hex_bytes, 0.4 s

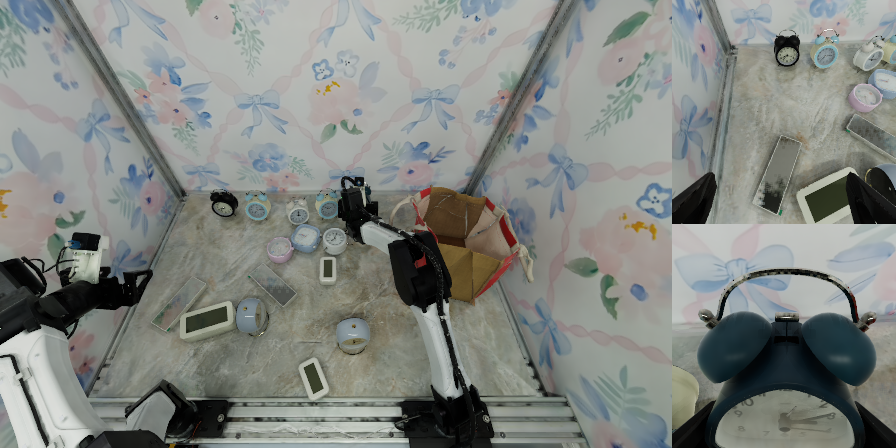R 84 720 668, 13 50 86, 99 -5 -12, 88. L -457 534 291, 6 59 80, 100 0 -7, 92. Camera 796, 0 78 63, 100 0 0

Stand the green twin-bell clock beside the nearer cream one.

64584289C7D47837D94A9800800800800800800002
